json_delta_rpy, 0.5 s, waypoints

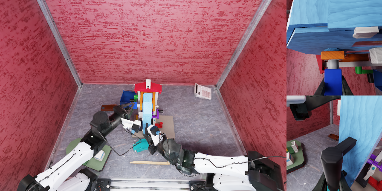R 208 22 200, 71 67 -24, 69 -73 1, 18. L 303 97 311, 75 -66 0, 1 1 -100, 24. Camera -122 37 898, 65 1 -76, 2 -100 1

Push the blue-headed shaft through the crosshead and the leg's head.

{"right": {"position": {"x": 0.3, "y": -0.3, "z": 0.2}, "rotation": {"roll": 0.1, "pitch": 0.0, "yaw": -0.2}, "grip": 0.00}, "left": {"position": {"x": -5.4, "y": -20.5, "z": -1.0}, "rotation": {"roll": 0.0, "pitch": 0.0, "yaw": -2.5}, "grip": 0.00}}
